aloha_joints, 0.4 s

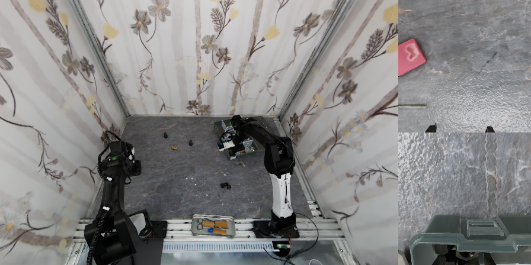R joints 17 128 106 -66 -10 -89, 410 -144 54, -3 17 -98, 96 28 1, 28. L joints 20 64 50 -55 5 8, 237 376 137, 37 5 -93, 17 -98 1, 40. Camera -130 69 884, 63 -1 -77, 0 -100 2
[0.356, 1.124, 0.880, -0.952, 0.093, 0.133, 0.42, 0.294, 2.230, 1.842, -1.156, -0.174, -1.553, 0.29]

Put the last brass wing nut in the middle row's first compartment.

[0.356, 1.124, 0.880, -0.952, 0.093, 0.133, 0.42, 0.294, 2.258, 1.854, -1.150, -0.176, -1.553, 0.28]
